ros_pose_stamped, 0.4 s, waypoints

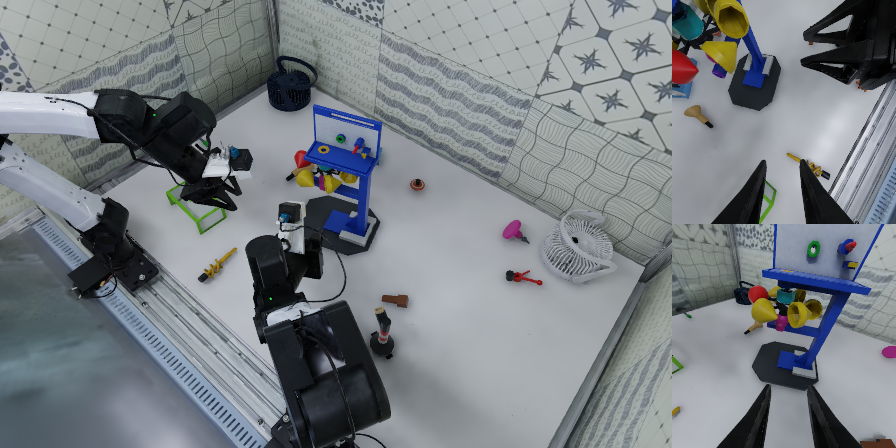R 253 -38 152, 89 39 -25, 43 -90 13, 34. L 200 115 183, 36 -44 -82, -83 -55 -7, 33. Camera -112 -423 856, 46 40 -79, 66 -75 0
right_pose: {position: {x: 0.2530, y: -0.0381, z: 0.1522}, orientation: {x: -0.762, y: -0.213, z: -0.606, w: 0.083}}
right_gripper: {position: 0.0344}
left_pose: {position: {x: 0.1996, y: 0.1150, z: 0.1827}, orientation: {x: 0.836, y: -0.462, z: 0.275, w: 0.111}}
left_gripper: {position: 0.0331}

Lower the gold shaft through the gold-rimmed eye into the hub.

right_pose: {position: {x: 0.2531, y: -0.0380, z: 0.1522}, orientation: {x: -0.762, y: -0.213, z: -0.606, w: 0.083}}
right_gripper: {position: 0.0355}
left_pose: {position: {x: 0.1688, y: 0.1101, z: 0.1552}, orientation: {x: 0.687, y: -0.671, z: 0.275, w: 0.040}}
left_gripper: {position: 0.0321}
